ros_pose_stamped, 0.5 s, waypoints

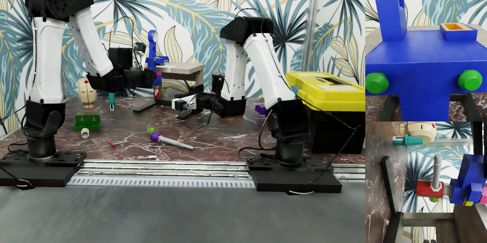R 393 -15 92, 51 86 0, 0 0 100, 2. L 401 85 165, 92 -38 -8, -38 -93 -1, 26. Camera -658 -73 354, 95 4 -32, 4 -100 0
right_pose: {position: {x: 0.3931, y: -0.0150, z: 0.0918}, orientation: {x: 0.187, y: 0.682, z: 0.681, w: 0.189}}
right_gripper: {position: 0.0017}
left_pose: {position: {x: 0.4010, y: 0.0845, z: 0.1650}, orientation: {x: 0.722, y: -0.144, z: 0.664, w: 0.129}}
left_gripper: {position: 0.0260}

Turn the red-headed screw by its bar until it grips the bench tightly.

right_pose: {position: {x: 0.3931, y: -0.0150, z: 0.0913}, orientation: {x: 0.187, y: 0.682, z: 0.681, w: 0.189}}
right_gripper: {position: 0.0010}
left_pose: {position: {x: 0.4143, y: 0.0746, z: 0.1589}, orientation: {x: 0.724, y: -0.147, z: 0.660, w: 0.136}}
left_gripper: {position: 0.0000}
